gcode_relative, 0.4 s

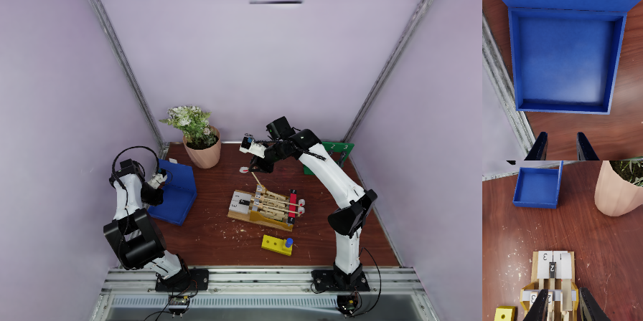R 346 33 292, 14 66 -73, 98 -22 -1, 28. L 276 437 142, 19 -6 -98, -30 -96 0, 24. Camera -123 67 884, 64 1 -77, 0 -100 -1

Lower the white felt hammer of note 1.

T1 G91 G1 X-0.3 Y-0.1 Z-0.6 A0.5 B0.0 C-0.2 S27.6
